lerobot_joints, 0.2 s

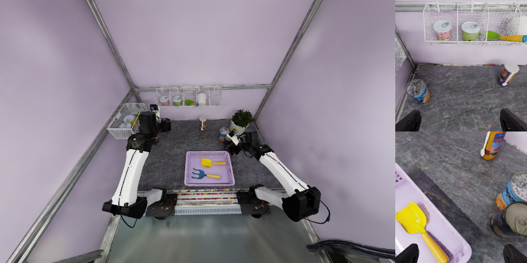R joints 14 65 54 -34 -23 -22, 300 -166 204, 54 53 -65, 70 -71 0, 88. L joints -10 69 92 -49 -9 -5, 348 268 407, 90 -1 -44, -1 -100 1, 80. Camera -121 59 877, 63 -1 -77, -2 -100 -1
{"right_j1.pos": 13.9, "right_j2.pos": 65.2, "right_j3.pos": 54.3, "right_j4.pos": -34.4, "right_j5.pos": -23.1, "right_j6.pos": -21.6, "right_grip.pos": 99, "left_j1.pos": -10.4, "left_j2.pos": 69.1, "left_j3.pos": 91.9, "left_j4.pos": -48.6, "left_j5.pos": -8.9, "left_j6.pos": -5.0, "left_grip.pos": 90}

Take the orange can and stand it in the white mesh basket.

{"done": true}
